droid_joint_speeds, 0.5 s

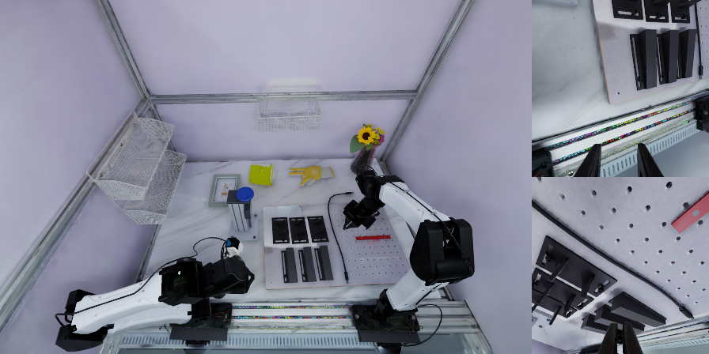R joints 6 96 73 -69 -18 52, 284 -222 120, -6 30 -95, -73 -66 -16, 3. L joints -72 37 41 -62 -11 -68, 82 144 164, 33 -45 -83, -11 -89 44, 30. Camera -117 64 879, 65 3 -76, 2 -100 -3

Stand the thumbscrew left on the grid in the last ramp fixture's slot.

[0.17, 0.06, -0.02, -0.20, -0.52, 0.32, 1.00, -0.10, 0.19, -0.29, 0.95, -0.26, 0.62, 0.69]
